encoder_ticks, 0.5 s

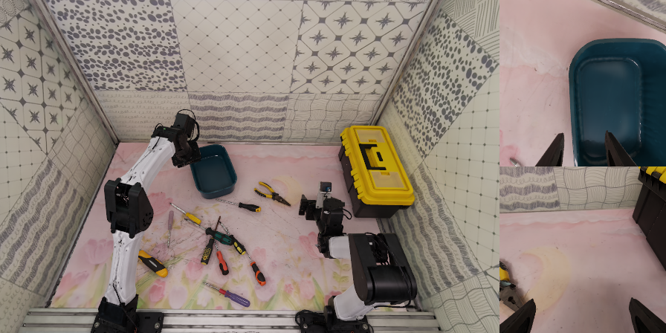R joints 2 90 24 43 1 2, 394 -295 82, 92 0 -40, -1 -100 -3, 92. L joints -15 135 132 -63 -5 -32, 536 178 120, 39 -3 -92, 28 -95 16, 41. Camera -119 -42 902, 63 -1 -78, 0 -100 1
2071,3072,2319,2542,2061,2074,92,1882,3583,3545,1330,1992,1683,41

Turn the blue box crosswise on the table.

2071,3072,2319,2542,2061,2074,92,1878,3598,3572,1258,2006,1661,40
